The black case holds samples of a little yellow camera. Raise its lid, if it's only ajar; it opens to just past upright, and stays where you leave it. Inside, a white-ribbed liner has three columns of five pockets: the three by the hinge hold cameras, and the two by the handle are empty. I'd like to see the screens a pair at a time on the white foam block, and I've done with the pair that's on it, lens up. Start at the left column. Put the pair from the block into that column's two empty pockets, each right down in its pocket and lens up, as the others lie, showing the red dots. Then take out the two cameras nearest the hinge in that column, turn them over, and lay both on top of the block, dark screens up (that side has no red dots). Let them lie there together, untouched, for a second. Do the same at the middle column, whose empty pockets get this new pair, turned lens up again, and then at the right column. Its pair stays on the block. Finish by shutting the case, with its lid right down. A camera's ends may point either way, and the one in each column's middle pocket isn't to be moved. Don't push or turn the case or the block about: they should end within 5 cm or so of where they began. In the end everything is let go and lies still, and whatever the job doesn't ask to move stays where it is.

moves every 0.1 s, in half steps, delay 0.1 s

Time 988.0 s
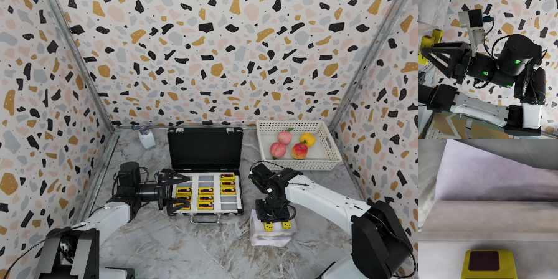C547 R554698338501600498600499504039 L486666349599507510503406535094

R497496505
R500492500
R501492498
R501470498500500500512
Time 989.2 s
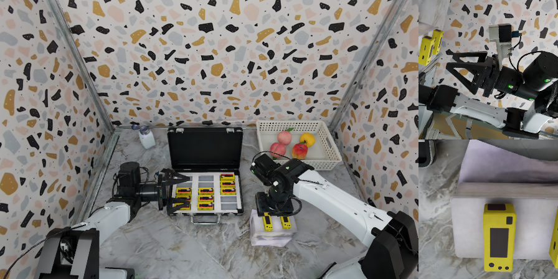C547 R552684337499600501600501504059 L486666349599507510503406535094

R506510490
R502502497
R502502497
R502502497
R502502494
R503502495
R502500497
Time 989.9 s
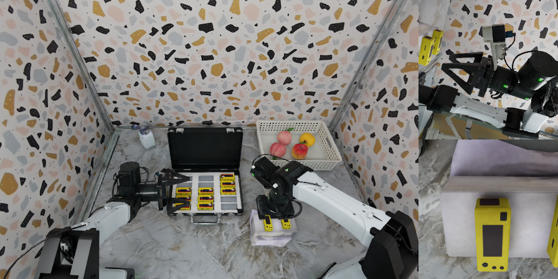C547 R554686335500600499600500504059 L486666349599507510503406535094

hold
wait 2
R500516504
R501534510
R501552513
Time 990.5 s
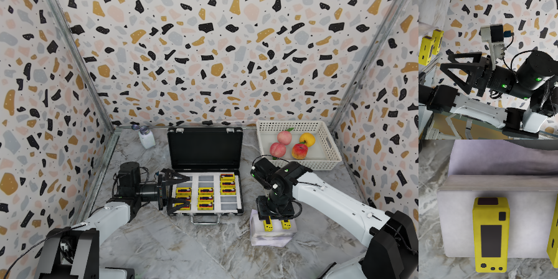C547 R554687335500600499600500504059 L486666349599507510503406535094

R500558519502496501500
R497550519
R494542517
R494530513
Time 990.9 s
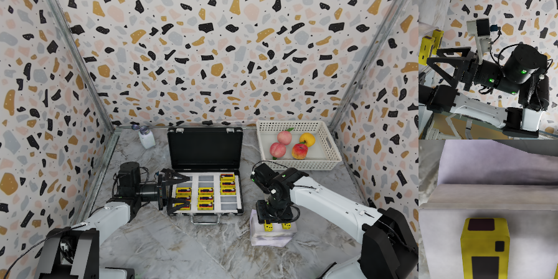C547 R554694336500600499600500504059 L486666349599507510503406535094

R496524510
R498518506
R500516504
R501514503
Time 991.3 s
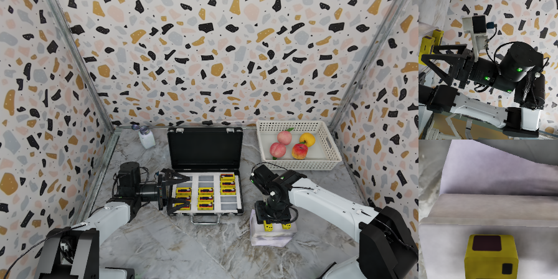C547 R554696337499600501600501505059 L486666349599507510503406535094

R501514503
R502514501
R502514501
R503510499497500498460
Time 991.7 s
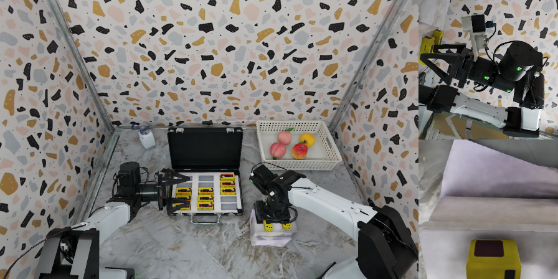C547 R554697337499600501600501505059 L486666349599507510503406535094

R502506501498500499460
R502502501498500499474
R500500500499500502490
R500500500499500502491
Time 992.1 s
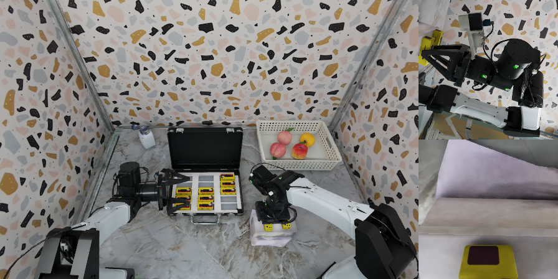C547 R554698337500600500600500505024 L486666349599507510503406535094

R500500500499500502491
R500482500
R500464500
R485432505509494513490
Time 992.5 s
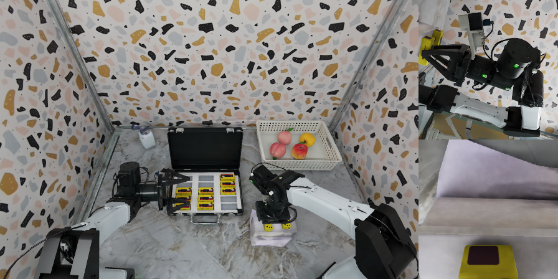C547 R554698337500600499600500505024 L486666349599507510503406535094

R473404509518486523490
R455402512531476541490
R441410510538466555490
R430428513543460563490
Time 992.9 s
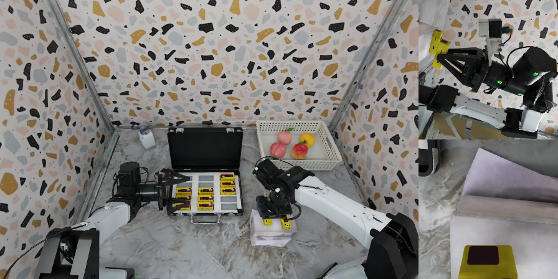C547 R551688339489599508599510512024 L486666349599507510503406535094

R423446517545456567490
R415450522547454568490 L507500497
R408444529551454573490 L514498497
R403432533558452577490 L526498493
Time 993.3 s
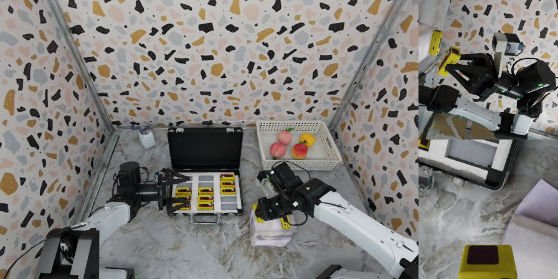C547 R544683339461590520589532533024 L487666350599507510503406534094

R401426532560452581490 L535500489
R401418532563450580490 L542504486
R400408531565450581490 L544502487494496501500
R404400529566450582490 L541500491496494500500
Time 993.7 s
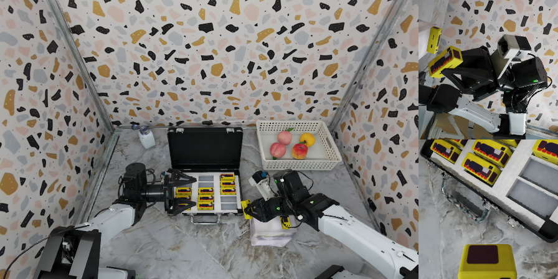C547 R534682342431568526568548556024 L493665348599508508505406533094

R406398525566450582490 L539498494496494500500
R417402519563454576490 L534500495496492500500
R425400514561456572490 L530500498496492500500
R438396508556462564490 L524504499496492500500
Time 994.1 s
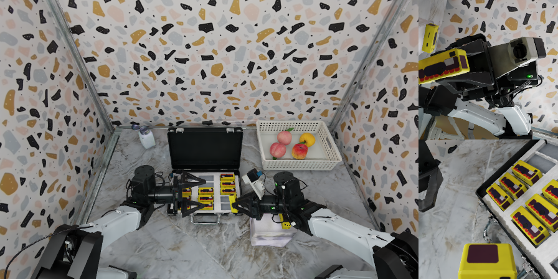C547 R522679346410538521539551576024 L500664346599508508505406533094

R450398504552466559490 L519506500496494500500
R462408497544472549490 L514508500496494500500
R470418491540476542490 L510510499494494501500
R481432488530482531490 L506510499494496501500
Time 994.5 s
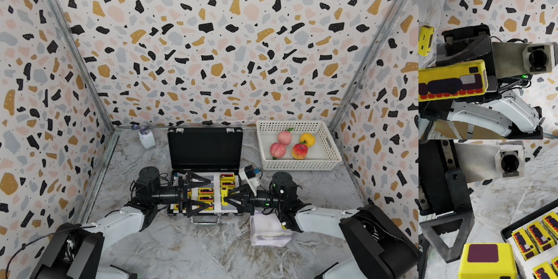C547 R515673349402513514518544588024 L503664346599508509504406533094

R488442485524488522490 L501510498494496501500
R494452487516490515490 L498510499493498500500
R494462487512492510490 L498510499493498500500
R496470488509494508490 L499510497493498500500
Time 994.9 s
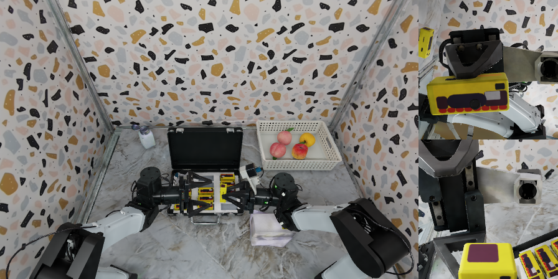C547 R514669349401505510511538592024 L504664346599508510504406533094

R495472490509494508490 L499510497
R497474493507496507490 L499508497
R497480493506498506490
R498486496
